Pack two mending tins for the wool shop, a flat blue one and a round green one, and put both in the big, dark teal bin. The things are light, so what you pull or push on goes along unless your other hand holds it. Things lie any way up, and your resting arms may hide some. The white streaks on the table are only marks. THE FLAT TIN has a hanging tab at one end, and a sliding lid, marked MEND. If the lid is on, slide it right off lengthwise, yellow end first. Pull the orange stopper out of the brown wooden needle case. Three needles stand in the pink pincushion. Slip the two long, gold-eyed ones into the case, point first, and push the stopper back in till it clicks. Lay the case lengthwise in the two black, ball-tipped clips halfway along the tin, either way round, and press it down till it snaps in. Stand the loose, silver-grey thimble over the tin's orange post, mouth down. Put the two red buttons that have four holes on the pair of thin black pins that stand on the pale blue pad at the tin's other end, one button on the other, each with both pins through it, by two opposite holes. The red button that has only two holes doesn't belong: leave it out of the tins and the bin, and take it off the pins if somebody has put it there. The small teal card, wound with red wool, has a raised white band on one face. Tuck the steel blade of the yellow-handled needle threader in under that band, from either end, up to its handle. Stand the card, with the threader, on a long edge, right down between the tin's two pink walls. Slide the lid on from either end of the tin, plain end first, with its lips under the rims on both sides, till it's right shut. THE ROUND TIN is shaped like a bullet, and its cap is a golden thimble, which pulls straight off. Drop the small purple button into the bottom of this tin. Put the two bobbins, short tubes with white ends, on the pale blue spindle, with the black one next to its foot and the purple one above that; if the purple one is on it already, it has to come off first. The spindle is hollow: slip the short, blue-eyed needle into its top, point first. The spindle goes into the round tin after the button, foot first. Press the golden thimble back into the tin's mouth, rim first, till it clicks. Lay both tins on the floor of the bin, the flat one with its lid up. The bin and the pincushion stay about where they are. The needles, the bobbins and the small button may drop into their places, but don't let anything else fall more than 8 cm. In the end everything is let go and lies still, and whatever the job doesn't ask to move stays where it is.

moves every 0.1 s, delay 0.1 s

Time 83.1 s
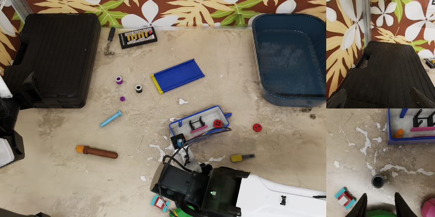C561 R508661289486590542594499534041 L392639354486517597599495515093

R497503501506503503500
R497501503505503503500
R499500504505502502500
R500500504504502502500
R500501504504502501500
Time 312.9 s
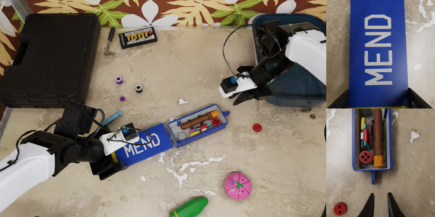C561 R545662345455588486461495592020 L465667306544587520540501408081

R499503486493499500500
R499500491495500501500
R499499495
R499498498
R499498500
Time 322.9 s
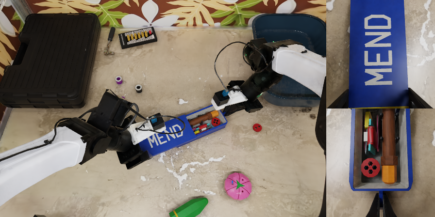C561 R542673340454586481460499592005 L484667315545587521539502408081

L535501515
L535501515
L535501515
L533501514
L530501513
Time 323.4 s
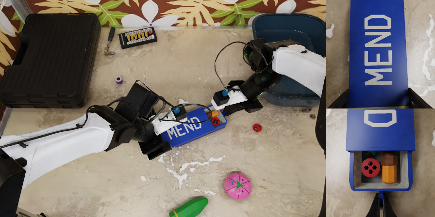C561 R542673340453586481461500592005 L499667321545587521539502408081

L520501508
L517501507
L516501507
L514501506
L514501506
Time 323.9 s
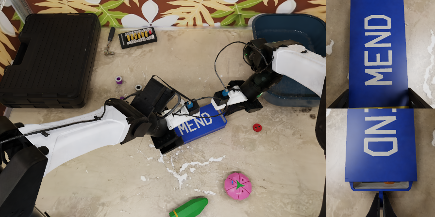C561 R542673340453586481461500592005 L504667324545587521539502408081

L513501505
L514501506
L511501504
L510501504
L510501504
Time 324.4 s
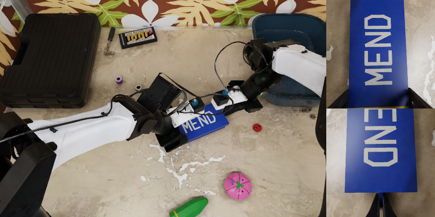C561 R542673341453586481461499592005 L506667324544588520539501408081

L507501503
L504501502
L501501502
L499501501
L499501501
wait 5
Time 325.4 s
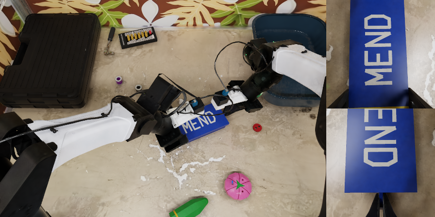C561 R542673341454587481460500592005 L506667324544587521539502408081

hold
hold
hold
R501500499500500500514 L500500500500500499514
R501500499500501500514 L500500500500500499512
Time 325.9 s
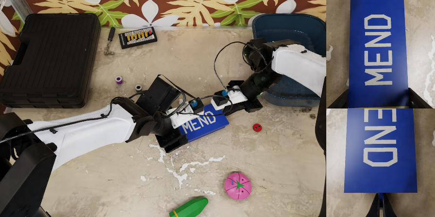C561 R542673341454587481460499592007 L506667324545587521539502408083

R500500499500501500511 L500500500500500500509
R499495499 L498500498
R498493501 L497501497
R497493500 L497502497
R498493500 L497502497
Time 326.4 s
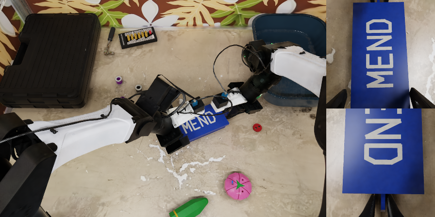C561 R542675340456588480459500591017 L506667325546586522539503408092

R498493500 L498501498
R502483502 L496491497
R506473505 L493480497
R511459500500501502524 L490463496
R514448494501501502524 L488450497
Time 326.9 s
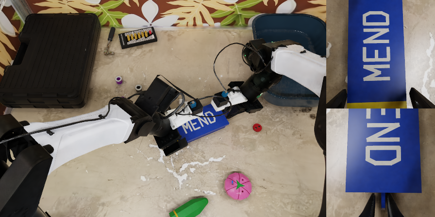C561 R543672341455587480460501592029 L504665323544588520540501408092

R515446481500500502540 L477460500502499497466
R512446474501499501540 L467477500502498497466
R510451468500499501537 L457495500500498498483
R508468472498499501518 L468506496
R498476471497499500507 L470508497500500498468
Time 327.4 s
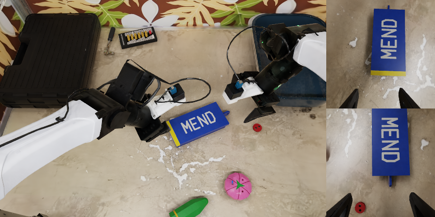C561 R547653334454587483461498592091 L491653325546585525546502411058

R488480470 L469507499502500496468
R481478465 L463507500504499494483
R482479473 L473502505505499495500
R476486482 L477501506506500495500
R470497489 L475502507506501494500
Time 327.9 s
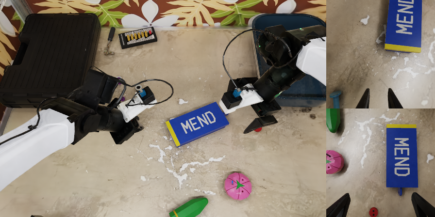C561 R541647325455587481459499591092 L477656325548583528550500414027

R462504491 L466505506506500493500
R469503495 L474504506505500495500
R473508510 L477503505506501495500
R476516521501503501500 L476502506507502494500
R473522530 L466505506507500494500
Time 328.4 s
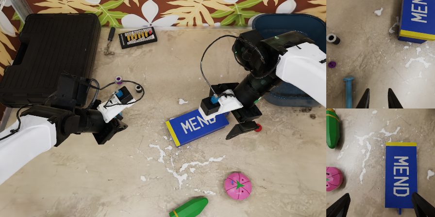C561 R530650323456587479460501591092 L464659327551579533555499417027

R477518526 L474504505506500495500
R483513519 L479503504506502495500
R489509514502501502500 L482503503505503495500
R491508514502500502500 L480506503504502495500
R491510513 L482509502503502496500
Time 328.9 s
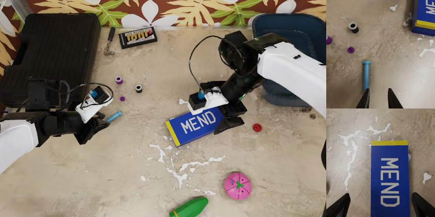C561 R524657329456587479460502592092 L450660330553574541560501420027

R491509511 L488511499502503496500
R492507509 L491509499501503497500
R492503508502500502500 L495509500501503497500
R493501507 L497511501501503498500
R494500507 L498512501500503498500
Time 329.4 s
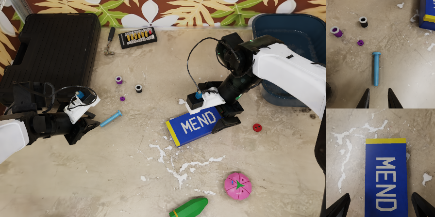C561 R524659330456587479460502592092 L445662330555573542560501420027

R494500506 L498512501
R494500506 L498512501
R494500506 L499510501
R495501504 L500508501
R497501502 L501506500
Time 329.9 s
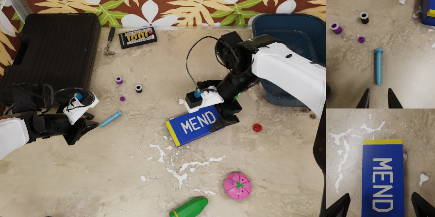C561 R522659332455587480460500592092 L444664331555573542560501420027

L502505500
L502505500
L502505500
L502505499
L501503500
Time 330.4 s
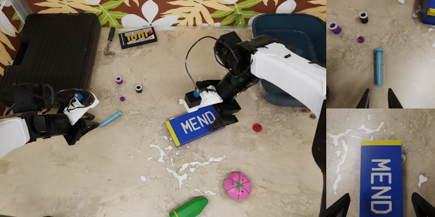C561 R522659332454587480460500592092 L444665331556572541559500419027

hold
hold
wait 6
R500507500
R500512500
R500513500
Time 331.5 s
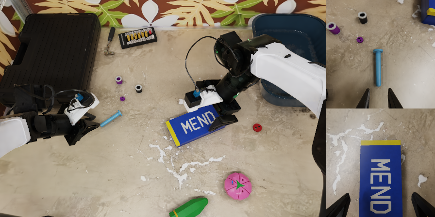C561 R522660333454587481460499592092 L444665331557572541558500419027

R501516498
R502517497
R502514496
R502514496
R502513496
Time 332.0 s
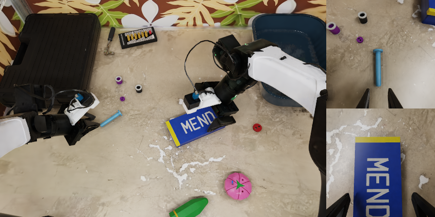C561 R521663333454587482460498592092 L444665331557572541558500419027

R502512495
R502513495
R502514495
R502513495
R503512495
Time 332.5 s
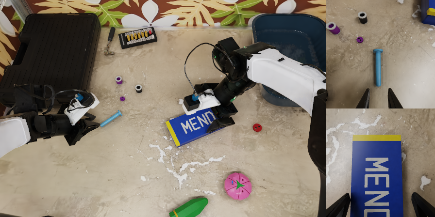C561 R521665333453586482461498592092 L444665331557572541558500419027

R503512495
R504512495
R504512496
R504512496
R504511497
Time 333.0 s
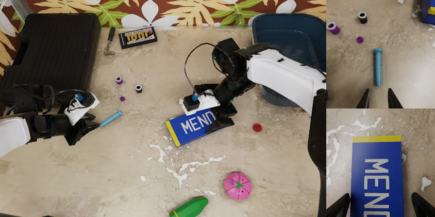C561 R521665333452586481461499592092 L444665331557572541558500419027

R504511497
R504511498
R505511498500500497500
R505511498500500497500
R505511498500500497500
R505510498501500497500
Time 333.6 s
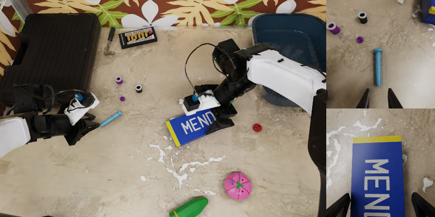C561 R521665332452585480461499592092 L444665331557572541558500419027

R505510498501499497500
R505510498500499496500
R505510498500499496500
R504510498501499496500
R504510499501499496500
R503502499501499497500
R502494499501499498500
R503492499
R504489499501499496500
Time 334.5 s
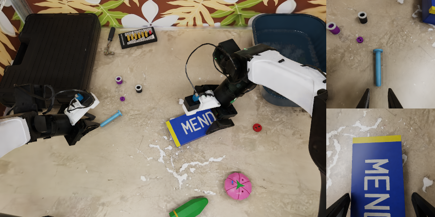C561 R521665332452585481462499592092 L444665331557572541558500419027

R505490498501499496500
R504489499501499497500
R504490500
R504490500
R504490501
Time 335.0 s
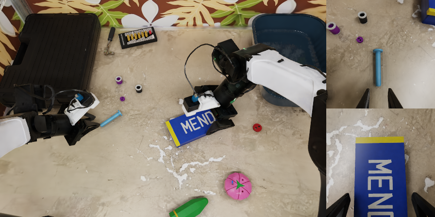C561 R521665332453586480461500592092 L444665331557572541558500419027

R504490501
R503490501
R502491501
R502493501
R501493501
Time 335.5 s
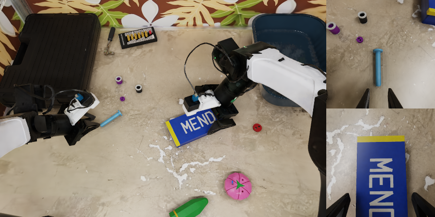C561 R522664331455587479461501592092 L444665331557572541558500419027

R500494502
R499495502
R499497502
hold
hold
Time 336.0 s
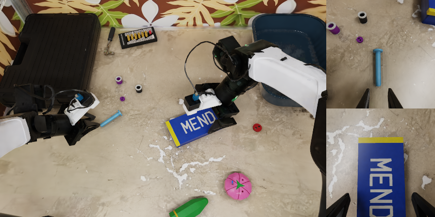C561 R522663332455587481460500592092 L444665331557572541558500419027

hold
R500502500
R500503501
R500505501
R500507500
R499509500
R500512500
R500514499
R501516498
R501518498
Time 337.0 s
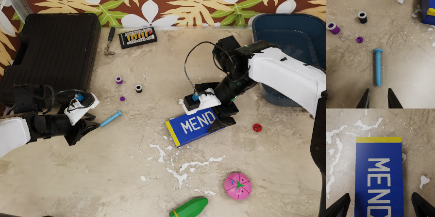C561 R522663332454587482460498592092 L444665331557572541558500419027

R501519498
R501517498
R501516497
R501515497
R501515496497500499500
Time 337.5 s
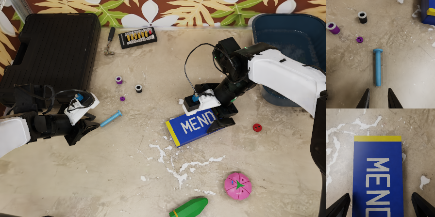C561 R521664333454587483460497592092 L444665331557572541558500419027

R501515496497500499500
R501515496497500499500
R501514496497500499500
R501512497
R501508498
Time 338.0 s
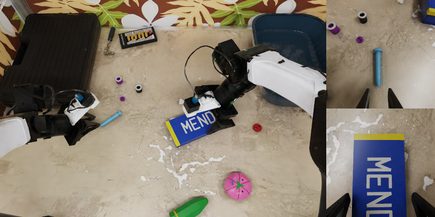C561 R522667332454587482460499592092 L444665331557572541558500419027

R500504499
hold
hold
hold
R500499500500500500479
R500499500500500500479
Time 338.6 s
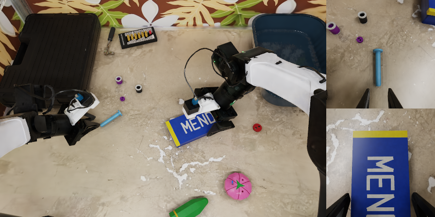C561 R522668332454587481460499592082 L444665331557572541558500419027

R500499500500500500489
R500500500500500500491
R500500500500500500491
R500499500500500500491
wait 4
R502487497
R503474495
R511459483500507500490
R518445473501513500490
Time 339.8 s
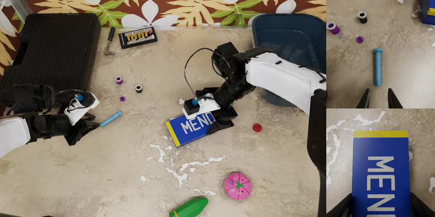C561 R523667330455587479461502592081 L444665331557572541558500419027

R522436466502520501490
R521434469503524502490
R524443478502527502490
R529452484500529502490
R536462497499529501490
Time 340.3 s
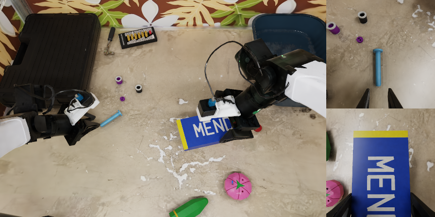C561 R532647318452587493485499599081 L444665331557572541558500419027

R539467506500528501490
R530475508501521501490
R529480512501520501490
R530481516502520502490
R525482516503517502490
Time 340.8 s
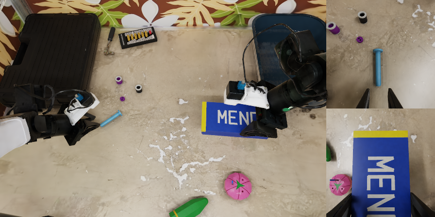C561 R546641321452588505515503599081 L444665331557572541558500419027

R528480522504519502490
R527479526506519502490
R523478525506517502490
R525478531507519501490
R526480535507520501490
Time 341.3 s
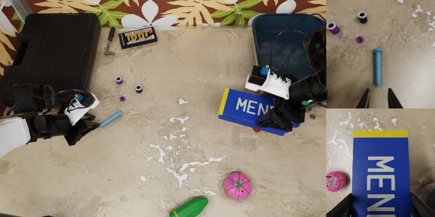C561 R558640327455588514537505593081 L444665331557572541558500419027

R523483533507517501490
R526485537507519501490
R527486540507520500490
R524484538508518500490
R526483542508519500490
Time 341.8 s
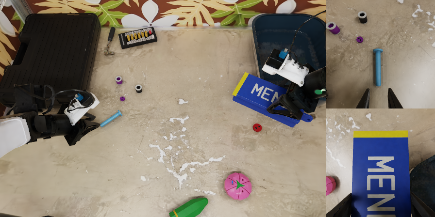C561 R569640336460589522558505582081 L444665331557572541558500419027

R527483544508521500490
R524483541509518500490
R526484544509520500490
R527484546509521500490
R524483544509519500490
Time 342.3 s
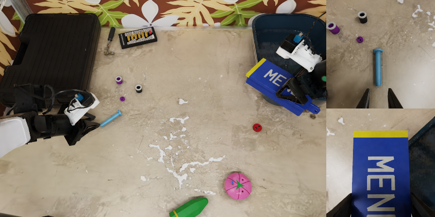C561 R578641346466589530574506567081 L444665331557572541558500419027

R525483547510520499490
R525483549509522499490
R522482546510519499490
R521483550510521499490
R521484552510522498490
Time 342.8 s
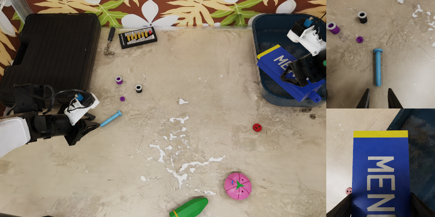C561 R585643358475590535587505549081 L444665331557572541558500419027

R517482549510519498490
R515484552511521498490
R513484554511522498490
R510483551511520498490
R506484554511521498490
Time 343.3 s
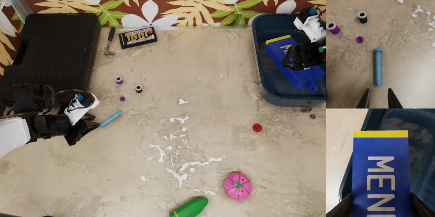C561 R591646373486591540597503525081 L444665331557572541558500419027

R504486555511522498490
R504484550511520499490
R504489548510519499490
R505491546509518499490
R505491547510517498490
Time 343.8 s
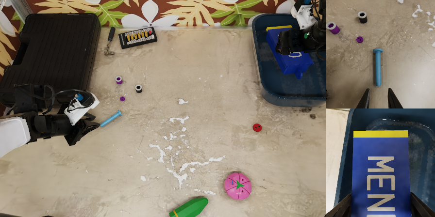C561 R592650387495590543600502507081 L444665331557572541558500419027

R504488536509513498490
R503491522508509498490
R503492515508506498490
R504492514509505498490
R503493515510504498490
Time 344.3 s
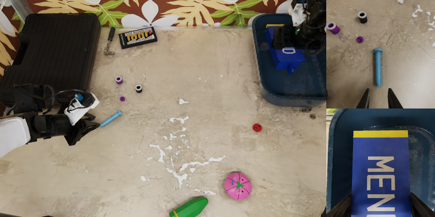C561 R592658391499591540600502498081 L444665331557572541558500419027

R503489517511504498490
R502483520513503498490
R502480522514503498490
R502480522514502498490
R502479521513502498490
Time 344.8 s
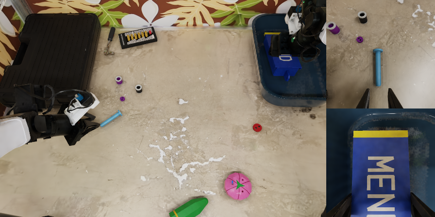C561 R592663391499592540600502497081 L444665331557572541558500419027

R502478520513502498490
R502476520513502498490
R502475519512502498490
R502472519512502498490
R502472518512502498490
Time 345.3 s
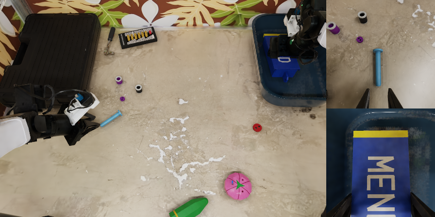C561 R592665391499591541600502497081 L444665331557572541558500419027

R503472518512502498490
R503472518512502498490
R502473517511502498490
R501475514509502498490
R500477510508501499490
